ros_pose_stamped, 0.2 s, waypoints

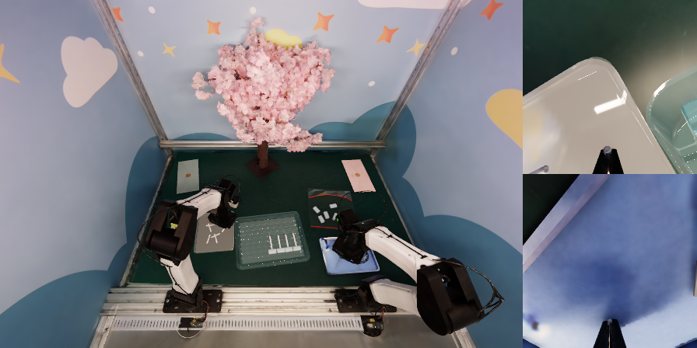R 156 -260 17, 1 0 -100, -63 -78 -1, 4. L 287 223 16, 0 0 -100, -42 -91 0, 4. Camera -128 66 883, 63 0 -77, 0 -100 0
right_pose: {position: {x: 0.1557, y: -0.2604, z: 0.0172}, orientation: {x: -0.943, y: 0.332, z: -0.003, w: 0.003}}
right_gripper: {position: 0.0041}
left_pose: {position: {x: 0.2866, y: 0.2231, z: 0.0161}, orientation: {x: -0.976, y: 0.217, z: 0.002, w: 0.000}}
left_gripper: {position: 0.0042}

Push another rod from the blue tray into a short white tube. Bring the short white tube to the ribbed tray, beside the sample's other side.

right_pose: {position: {x: 0.1528, y: -0.2619, z: 0.0266}, orientation: {x: -0.943, y: 0.332, z: 0.003, w: -0.008}}
right_gripper: {position: 0.0002}
left_pose: {position: {x: 0.2875, y: 0.2221, z: 0.0261}, orientation: {x: -0.976, y: 0.216, z: 0.000, w: -0.002}}
left_gripper: {position: 0.0012}
